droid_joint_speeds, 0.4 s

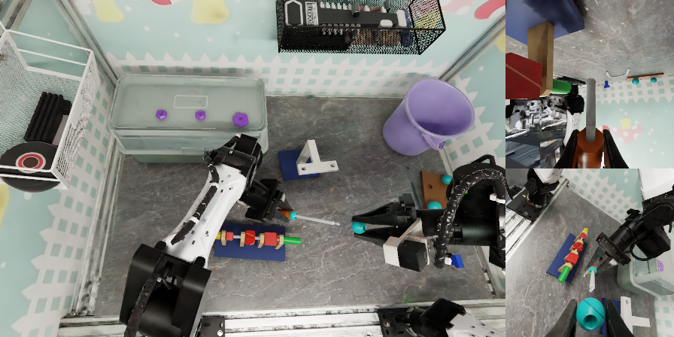R joints 30 68 71 -50 -42 -71, 205 -58 293, 11 83 -54, 84 20 50, 25. L joints -22 107 82 -67 55 -83, 266 51 147, -30 -75 -58, 90 -43 8, 18. Camera 127 179 750, 40 -8 -91, -4 -100 7

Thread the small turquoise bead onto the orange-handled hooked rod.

[0.01, -0.01, -0.02, 0.02, 0.01, 0.01, 1.00, 0.00, 0.00, 0.00, 0.00, 0.00, 0.00, 1.00]
